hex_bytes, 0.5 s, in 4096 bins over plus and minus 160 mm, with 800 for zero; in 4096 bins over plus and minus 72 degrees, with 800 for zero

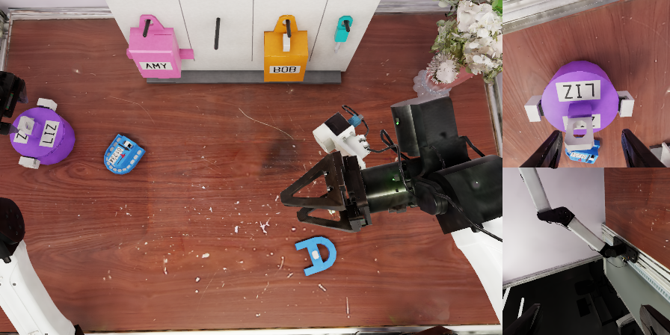R 69 546 85, -94 30 -15, 32 94 -13, 90. L -442 736 285, 0 100 4, 20 -4 98, 56. Camera 859, 1 97 24, 100 -1 0

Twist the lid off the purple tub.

8008008008008008000EC80380980C8017FF8006BF
